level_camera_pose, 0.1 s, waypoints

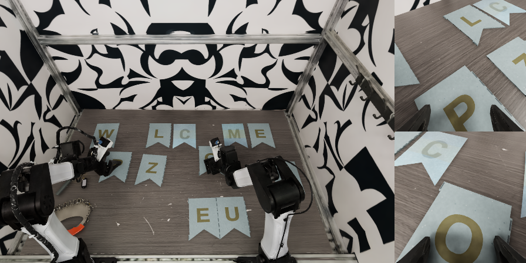R 84 866 547, -33 62 72, 91 0 41, 77. L -363 834 523, 49 61 62, 78 1 -62, 76. Camera 882, 1 78 63, 100 -1 0
R521717387467562572591500541077 L409708381549561562578501438076

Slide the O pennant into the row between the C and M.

R523724392470570565591501541077 L410713380552561560576499435076
